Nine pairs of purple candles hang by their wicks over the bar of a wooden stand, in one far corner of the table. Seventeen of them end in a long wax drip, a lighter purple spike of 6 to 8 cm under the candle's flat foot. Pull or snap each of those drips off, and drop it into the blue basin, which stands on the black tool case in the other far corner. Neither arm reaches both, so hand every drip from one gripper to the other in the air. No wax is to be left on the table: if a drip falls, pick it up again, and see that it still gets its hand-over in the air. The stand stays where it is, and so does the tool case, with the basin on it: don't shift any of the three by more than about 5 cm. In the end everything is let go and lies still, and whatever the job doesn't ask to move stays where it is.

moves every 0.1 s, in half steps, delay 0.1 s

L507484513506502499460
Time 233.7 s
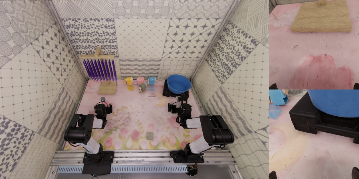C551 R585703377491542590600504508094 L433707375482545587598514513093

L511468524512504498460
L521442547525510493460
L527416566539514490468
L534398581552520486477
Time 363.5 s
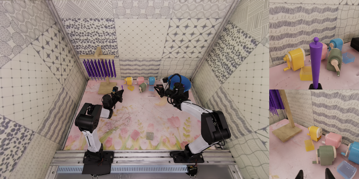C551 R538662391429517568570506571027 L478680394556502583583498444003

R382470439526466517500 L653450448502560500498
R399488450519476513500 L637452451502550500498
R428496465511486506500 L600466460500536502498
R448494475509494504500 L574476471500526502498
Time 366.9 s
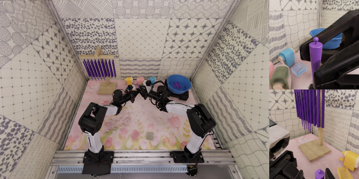C551 R505658384416501554554500584027 L509671384583502555555498417003

R496504509
R499506504
R500506502500500498472
R500502502500500500472
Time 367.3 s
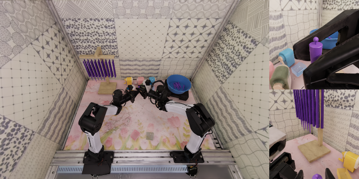C551 R504658386416501555555500584019 L509671384583502555555498417003

R500502500500500500489
R497502496500498500492
R497502496500498500492
R497500496500498500492
R497500496 L498502498500498500520
L496502499500498500520
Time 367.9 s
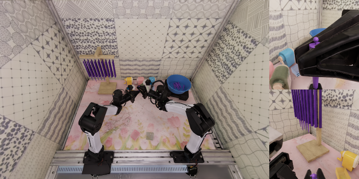C551 R505658386417501555555500583008 L509671384583502555555498417005

R518500509 L477502494500496500515
R543500522 L457502490
R585498541500506498492 L420508495500484500500
R623498558497516496492 L387510508500474500500
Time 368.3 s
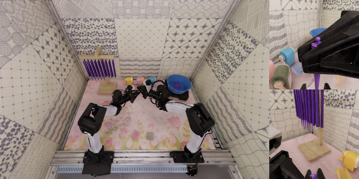C551 R507658387416501554554500584008 L506671384583502556556498417021

R648498561495526495492 L364516524502458500500
R657494555493532493492 L357516538502450500500
R664490546491538494492 L355518549502442500500
R667486541490542492492 L354518557502436500500
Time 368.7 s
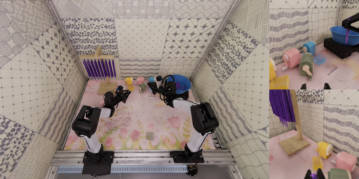C551 R530660399425506566566503575008 L486674388570503572572498430021

R669490541490546490492 L357518562504434499500
R672498544488550488492 L358522564502432500500
R675500550488554488492 L353534571500430498500
R677492553489556488492 L348544580496430499500
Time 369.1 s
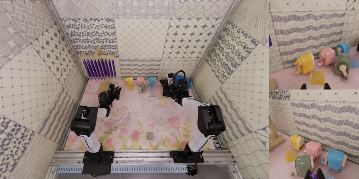C551 R556661407442514580581505558008 L466674397543501590590500457021

R679486553493554487492 L348538588498434498500
R680494555491552485492 L348530588500438498500
R667510551489546488492 L365526579500454498500
R652526548486540490492 L381530568498468498500
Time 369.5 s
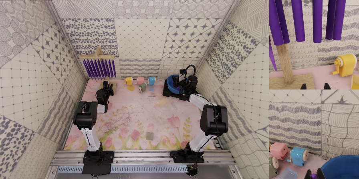C551 R583658416466518592594503534008 L444677411513501599599501487021

R614530533488528492492 L412532550495482497500
R588522524491520494492 L438538538493490497500
R553508510497512493492 L467542521491496498500
R531498504499508494492 L486542511491500498500
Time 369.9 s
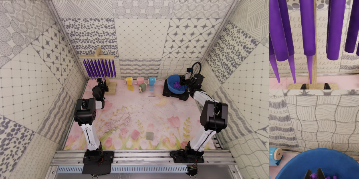C551 R599663422479525595598502521008 L431677420502498600600501498021

R518494501501506494492 L491540504491500498500
R516494501501506496492 L492536502491500498500
R516492501503506495492 L492536502491500498500
R516492501503506495492 L492536502491500498500
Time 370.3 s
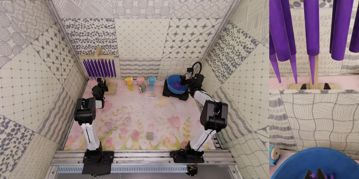C551 R600664422480526594598502520008 L430678420501499600600501499021

R514492499503504495492 L492532502493500497500
R512492500 L496522501
R510492500 L500508500
R504492499
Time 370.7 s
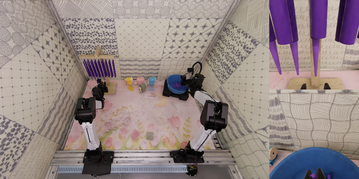C551 R602664422482526595598500519008 L429682420501503600600500499021

R500492500
R498492500
R498492500
R498492500
R498494500
R498494498
R498494498
R498496500
R498496498
hold
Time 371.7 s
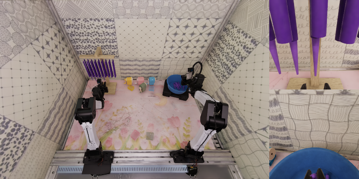C551 R603663423483526595598500518008 L429682420501503600600499499021

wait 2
R498520502492500500492 L501500516
R500540508484500499492 L501502535
R499570515469500496492 L501504549
R499600518456502494492 L500510551
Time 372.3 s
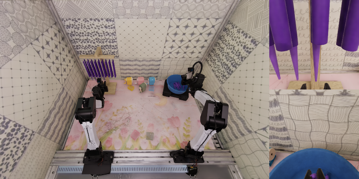C551 R603662423483526595598499518008 L429681423501500600600500499021

R497628517448502494492 L500518533
R492642510446500494492 L501520516492500500500
R492622500456500496492 L503520506492500500500
R495592493469500498492 L503518506494500499500
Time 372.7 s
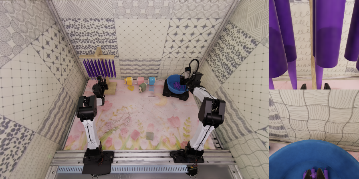C551 R603673427485541590598499517008 L428681428501500600600500499021

R494564491480500500514 L503516506496500499496
R495548493486498501514 L503514506
R493544495488498500512 L503514504496500499480
R493542495488498500500 L500508502496500499482
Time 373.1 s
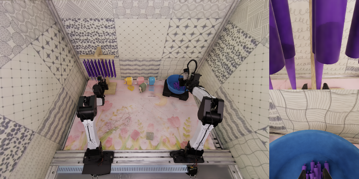C551 R603677427486547587599499517021 L429682428501501600600500499012

R486526490488498500507 L500504502498500500495
R477510486488498502507
R456486472488498502500 L498512500
R439458461492500502500 L498524500
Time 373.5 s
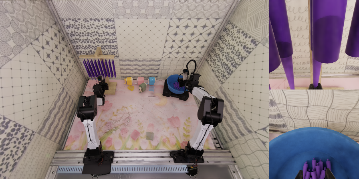C551 R602679426485549586598499517028 L429682428502502600600499498003

R416432443501494504500 L501530484
R400418426507488507500 L502538467
R392434415511478512500 L519538429
R388454416513472516500 L533536398492500500498
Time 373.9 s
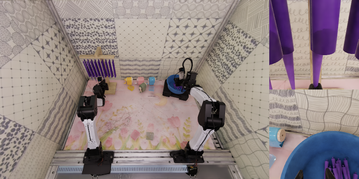C551 R588669419480547586597498523028 L429684426502499600600500498003

R380470419516464519500 L570508378494514499498
R373470421521456522500 L595438380512528500498
R367464422527450523500 L619392398524544499498
R365454422531448525500 L635390409526554499498
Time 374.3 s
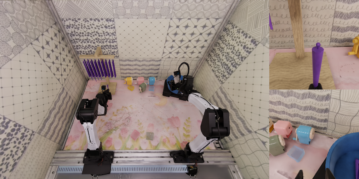C551 R570666406462540584592503540028 L441694408510512599600498490003

R363452423534448526500 L652412420520564498498
R361454423534446526500 L662432422514570499498
R361458423534448526500 L666442429510574498498
R361460423533448524500 L668448431506574499498
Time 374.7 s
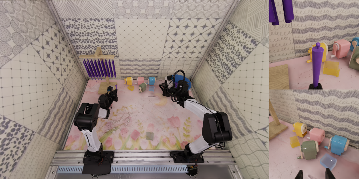C551 R549662395439524575578505562028 L464682398540504592592498461003

R364462427531454523500 L669450435504572501498
R367468432527458521500 L668444441506570501498
R384484447520468517500 L651442450506560499498
R401502460511476512500 L634446456506550499498
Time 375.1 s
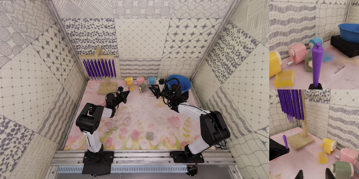C551 R527656385421506561561499579028 L491678390570504572572497430003

R430510475503488507500 L597462465504536499498
R450510485499496506500 L570476474502524502498
R475506497 L534492485500514502498
R491506504 L513500493500506502498
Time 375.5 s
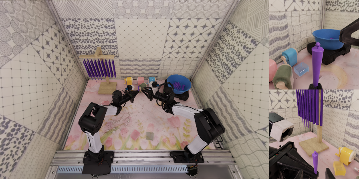C551 R514656379415501553553498585028 L508671385582501557557498418003

R499508506496504503500 L501500496
R499510506
R499510506 L499496496
R499512504 L499496496
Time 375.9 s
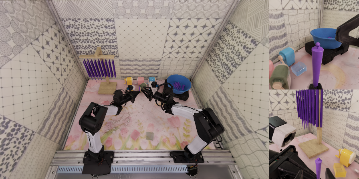C551 R514656380416500554554498584028 L509672385583502556556497417003

R498508502 L499496496
L500496498
L500496498
L500496498
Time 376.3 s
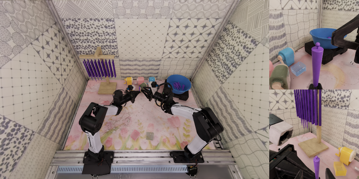C551 R514657380416501554554500584028 L509672384583502555556497417003

L500496498
L498496498
L498496498
L498496498
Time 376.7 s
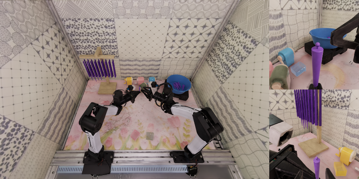C551 R513657380416500554554500584028 L509672384583502555555498417003

L498496500
L498496500
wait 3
R489502506
R478504514
R466506527
R460504534
R466502533
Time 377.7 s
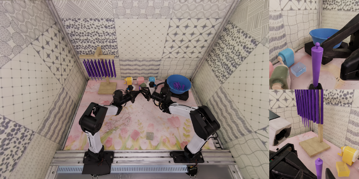C551 R510660382415502553553501585028 L509672384583502555555498417003

R473502528
R487496517
R496488511
R499484506
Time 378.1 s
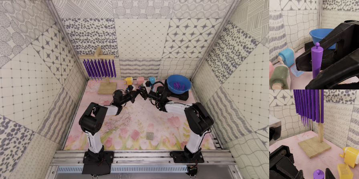C551 R505662385415503553553501585028 L509672384583502555555498417003

R501484506
R501484506
R499484506
R499486504
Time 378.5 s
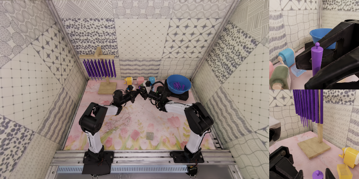C551 R505662386416502554554501584028 L509672384583502555555498417003

R500492502
R500498500500500500472
R500502500500500498472
R500502498500498498489
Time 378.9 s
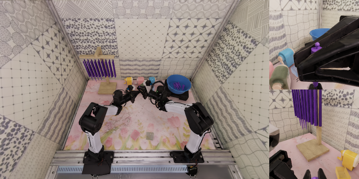C551 R505660387416501555555500584009 L509672384583502555555498417003

R499502496500498498493
R500502498500498498493
R500502498500498498493
L500500498500500500520
L497500496500500500520
R520502510 L477500494500498500515
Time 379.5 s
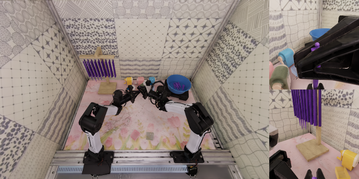C551 R505660387416501555555500584008 L509672384583502555555498417014

R543498522 L456502492500496500500
R583496539498506500493 L419506501500484500500
R617494555496516499493 L394506510502476500500
R641492556493526497493 L373510527502462500500
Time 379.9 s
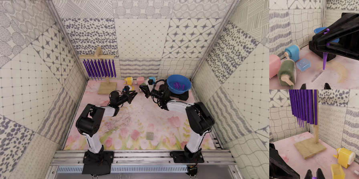C551 R512661391417502556556500583008 L500672384580502560560497420022

R653490552491532496493 L361512541502452500500
R659484545491538494493 L358514554502444500500
R663490542488542492493 L353516563502438500500
R663502542484546491493 L353516571502434500500
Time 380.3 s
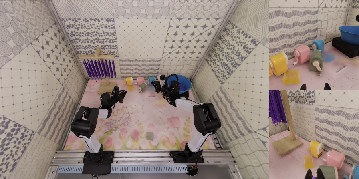C551 R537659402429505570570501571008 L478675389564503577577498436022

R666510545482550491493 L352520576502430500500
R669508551482554491493 L351532582498430500500
R673500554486556490493 L350540588496432501500
R673494554488554490493 L347532595498436500500
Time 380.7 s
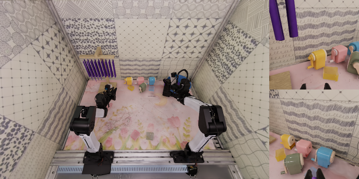C551 R563661410448515584585503552008 L456676399535502594594499465022

R675504554488552490493 L347528595502440500500
R660518550486546492493 L364528587500454500500
R646538549482540493493 L383530578500468498500
R609544536483528497493 L414528559498484498500
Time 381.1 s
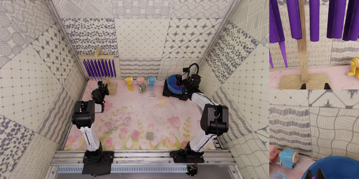C551 R589657418471519594596500529008 L433679413508500600600500492022

R583538527487520496493 L440530546496492499500
R547524513491512498493 L471534530491498498500
R526514507496508499493 L494536520491502498500
R515510503498506498493 L505536513491502498500
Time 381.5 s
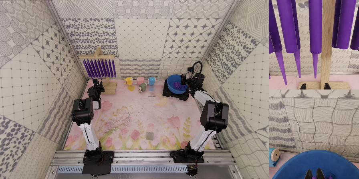C551 R601661422480524595598500521008 L422678418500498600600501500022

R513510502 L505536513491502498500
R513510502 L503536514491502498500
R513510502 L503536514491502498500
R511510502 L504532509493502497500
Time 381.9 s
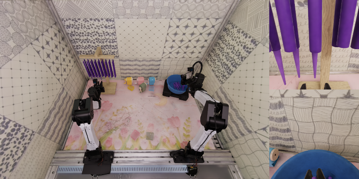C551 R601661422481525595598500520008 L422679419501500600600500499022

R511508502 L503520506
R508508500 L503504504
R504502499 L502494502
R502500500 L502494502
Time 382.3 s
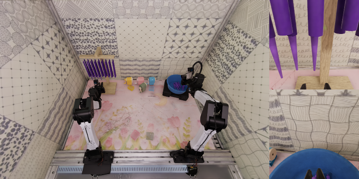C551 R602663422482525595598500518008 L422683420501503600600500499022

hold
hold
R499520504492500500493 L500496520
R498540509485500499493 L497496539
R497570515471500495493 L498500551
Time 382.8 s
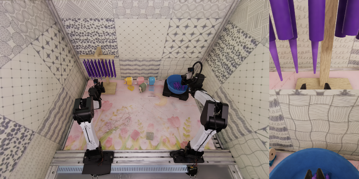C551 R603664423483526595598500518008 L422682421501501600600499499022

R493588518460500493493 L500510551
R493590516458500492493 L502518532494500499500
R490588510460498493493 L503518516494498499500
R486566501471498495493 L502516502494498499500
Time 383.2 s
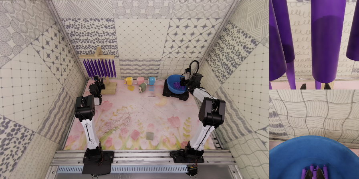C551 R604675426485542590599500516008 L422681429502500600600500498022

R487546496481498498493 L500512500
R489524494489498498515 L500510500496498499495
R489510498496496499515 L500510500496498501495
R488504500498496500512 L500508500496498501480
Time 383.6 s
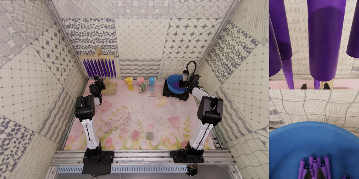C551 R604682426486550585599500516016 L422682429502501600600499498019

R488502500 L500506500498498500483
R479486496498496500506 L498504500498498500495
R472472491498496500506 L498504498
R449448477 L498514498
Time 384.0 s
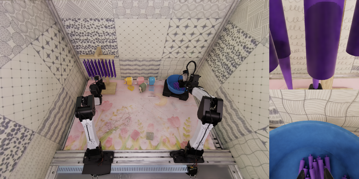C551 R604683426486551585599500516026 L422682429502502600600499498003

R432422464 L500524498
R406398445509492502500 L502530481
R393390429514486508500 L503538465
R382410417517476513500 L524538426
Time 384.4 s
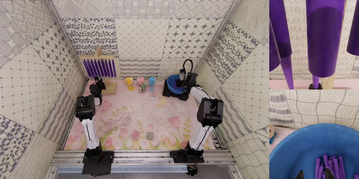C551 R593675422483551584598499520027 L422682428501500600600500499003

R380434417518470517500 L543536394494502499498
R374450416522462520500 L582504376496516501498
R364448420527454523500 L610432383515530501498
R359438421533450524500 L634386403527546501498
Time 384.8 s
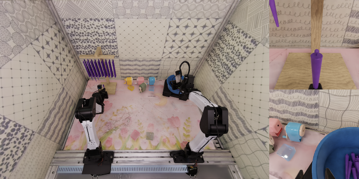C551 R576669409469545584594502534027 L430697411505514599600497496003

R355428422537446525500 L650386414528556499498
R354428420540444527500 L664410423520566498498
R354432420540444527500 L673432426512570500498
R354438420538446527500 L678442431510574500498
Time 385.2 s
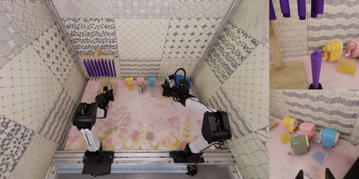C551 R555666398445531578583505556027 L454684400531505595595497469003

R354440418538446527500 L679448433506574501498
R357440422536452526500 L677454437504572499498
R362446427533456524500 L676450443504570499498
R379460442526466519500 L662442452508560498498
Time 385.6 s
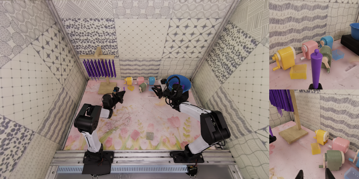C551 R533661388425513565566503575027 L482679391563504578578496437003

R395480453517474515500 L647448457506552499498
R425488468508486511500 L608464467504536501498
R445488478503494507500 L577480477500526502498
R471486489503498506500 L538498487498514502498
